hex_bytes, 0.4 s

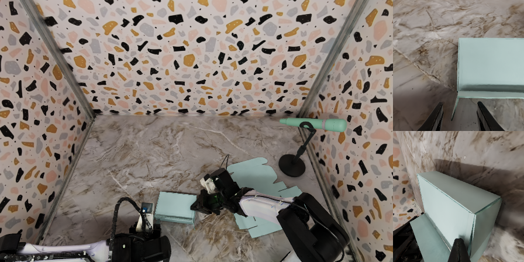R -17 807 298, -77 64 3, 64 77 -5, 0. L -166 790 237, 6 65 76, 100 0 -9, 38. Camera 859, -1 76 65, 100 1 0

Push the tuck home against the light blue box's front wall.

8027FE7FE800800800FFF7E579084285E7FD80295E
